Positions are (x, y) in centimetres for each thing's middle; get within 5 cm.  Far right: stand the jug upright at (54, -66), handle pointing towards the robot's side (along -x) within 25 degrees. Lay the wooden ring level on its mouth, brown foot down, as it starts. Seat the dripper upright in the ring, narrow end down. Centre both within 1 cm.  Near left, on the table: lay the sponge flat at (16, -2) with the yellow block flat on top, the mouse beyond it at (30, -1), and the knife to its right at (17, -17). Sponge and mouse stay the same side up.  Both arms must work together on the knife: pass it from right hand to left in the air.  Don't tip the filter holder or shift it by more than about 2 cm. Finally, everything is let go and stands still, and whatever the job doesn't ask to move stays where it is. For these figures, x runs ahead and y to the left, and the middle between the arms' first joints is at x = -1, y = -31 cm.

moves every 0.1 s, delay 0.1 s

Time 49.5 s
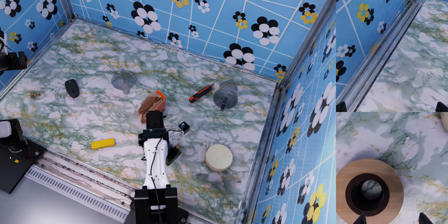C558 R505737351527593525567500426051 L347706442490565575599504511093

hold
hold
hold
hold
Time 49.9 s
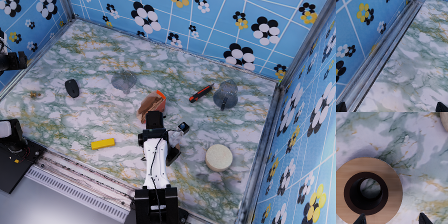C558 R505737351527593524568499426051 L347706442490565575599504511093

hold
R502505503
R504511505
R505515506
R505517506
R504516508
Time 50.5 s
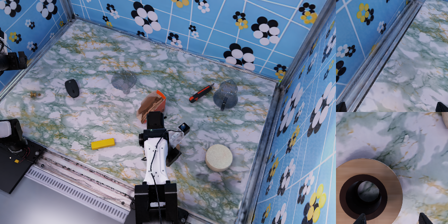C558 R505740351528593523567498426051 L347706442490565575599504511093

R504515509502498501500
R502511508502498501500
R502510507503498501500
R501509507502498502500
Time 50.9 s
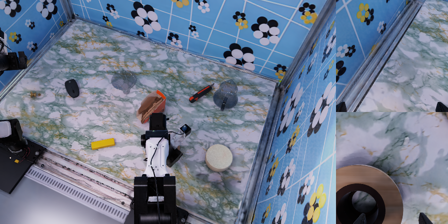C558 R507743352528593523567498426051 L347706442490565575599504511093

R502511505
R501512505
R501512505501498502500
R500512505502498502500
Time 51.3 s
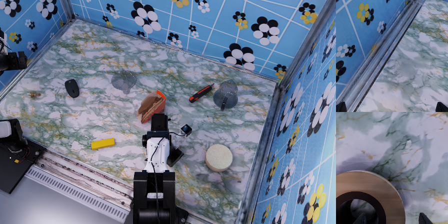C558 R508746353528593523567498426051 L347706442490565575599504511093

R500509504502498502500
R499506504502498502500
R499504503
R499503502
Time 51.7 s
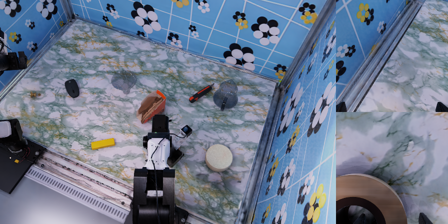C558 R508747354528593524567499426051 L347706442490565575599504511093

R499504501500498502494
R499504501500498502494
R498503501500499501488
R498502501500499501488
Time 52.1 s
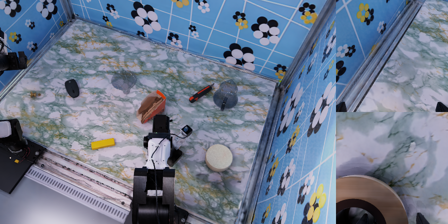C558 R508748354527593524568499426042 L347706442490565575599504511093

R499501501500499501488
R499500500500499500488
R500500500500500500488
R500500499500500500488
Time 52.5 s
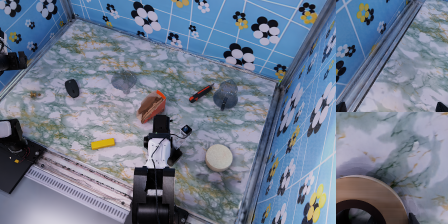C558 R508748355526593525568500427029 L347706442490565575599504511093

R500500499500500500494
R500500499500500500494
R500500499500500500494
R500500499500500500504
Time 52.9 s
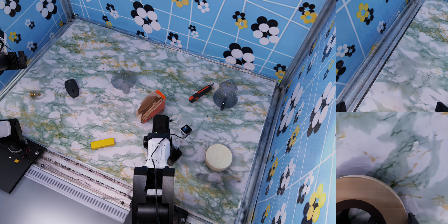C558 R508748355526593525568500427029 L347706442490565575599504511093

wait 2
R501490500 L509500491500504500500
R501479500 L519500482500509500500
R508472507 L528505473498514500500
R515466517 L535514468494518500500
R516471520 L531520471491516500500
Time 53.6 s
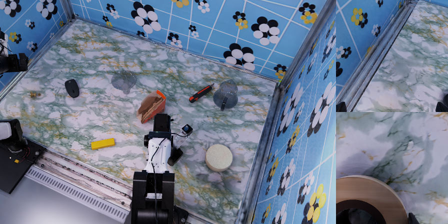C558 R509744354526594524568500427029 L351703437495562578600503504093

R519476523 L530524471489516501495
R523479526 L530524470489516501495
R528477532 L532524468490517501500
R520480527502498499500 L523520474492513501500
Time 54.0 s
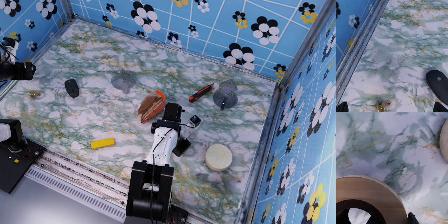C558 R516739360526594522566499425029 L361707430507567574599503488089

R520480528502497499500 L522520474491513502500
R523480529502497500500 L524521473490514502500
R531477535 L530523469490516503500
R523480529503498499500 L520521474491511503500
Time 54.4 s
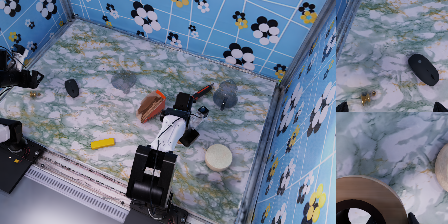C558 R524735368526594522567499426029 L370710423518570569596503472089

R522481529502497499500 L516519475492509503492
R524481529 L515518476492508503492
R531478535 L520519472492510504500
R524481528503499499500 L513518478493507504500
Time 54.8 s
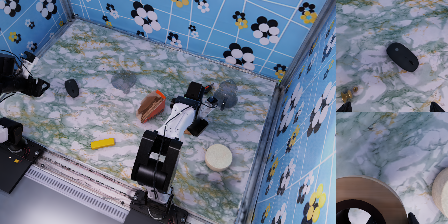C558 R531731376526594522567499426029 L379713415528573563590502457081

R523482527 L510517479493505504500
R524483527 L510517479494505504500
R531480534 L516517475494508505500
R524483527 L510516481495505504500
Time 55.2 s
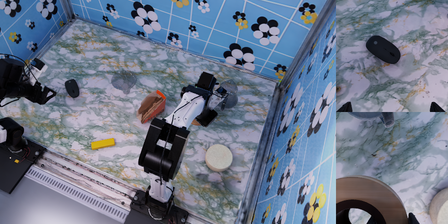C558 R541727385526594523567499426029 L387716407535576555583502444081

R523483526 L509515482495504505493
R525484526 L511517481495505506493
R531482532 L517518476494509507500
R532483532 L519520474494510507500
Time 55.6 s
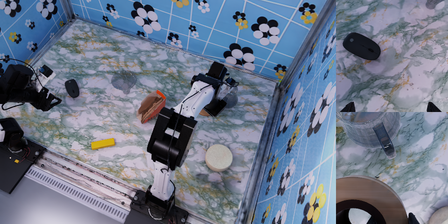C558 R548724392526593524568500426029 L393717401540578549577501436075

R529484530 L520520474495510507500
R525485526 L520518475496509507500
R523486523 L522516476497509506492
R521488521 L525514477498510505492
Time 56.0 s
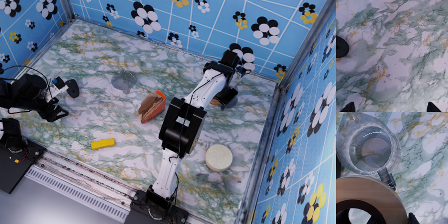C558 R557720402527593525568500426029 L402722391542583537565501424073

R519489519 L526512478499510504500
R515491515 L528510478499511503500
R511492511 L530508478499511503500
R509492508 L532504478500511501500
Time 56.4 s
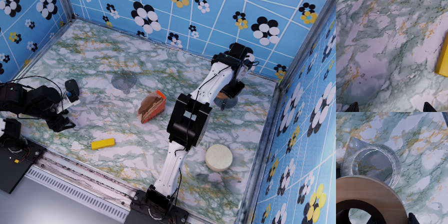C558 R563718407527593524568500427029 L409729382539588527552503414067

R507493507 L535502477499513501492
R505494504 L536502475499514501492
R503495503 L534503475499514501500
R503494504 L532505476499514501500
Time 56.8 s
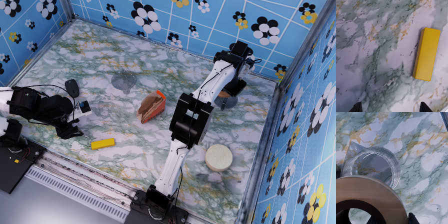C558 R564718408526594523568499427029 L419732374539590520539504408060

R503494505 L527506479499513501500
R504494505 L524506483499512501500
R503495504 L520505485499511501500
R502497503 L515503488499509501500
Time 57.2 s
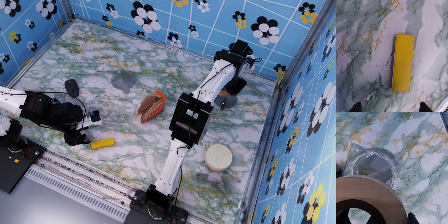C558 R565717409526593524568500427029 L427735368539591515528503404060

R501499502 L512503492500507501500
L509504495500505501500
L508506496500503501500
L507507497
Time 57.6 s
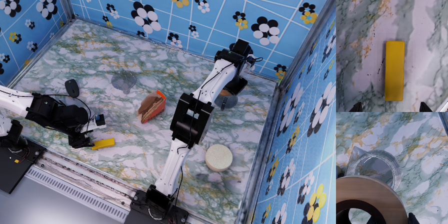C558 R565717409526593525568500427029 L430737366539591512524503403060

L507507497
L507507497
L504506497
L502504497
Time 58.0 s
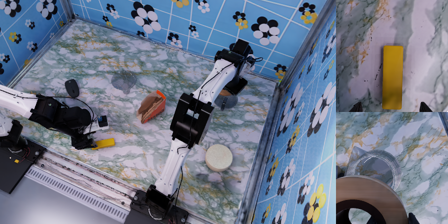C558 R565717409526593525568500427029 L432739366540591512524503403060

L500502497
L499503497
L499503497
L498503497
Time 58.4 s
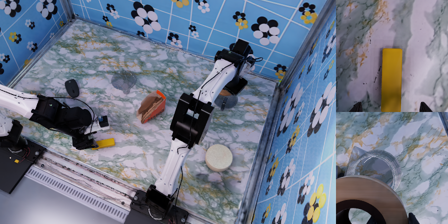C558 R565717409526593525568500427029 L433739366540591512524502403060

L498503498
L499501499
hold
hold
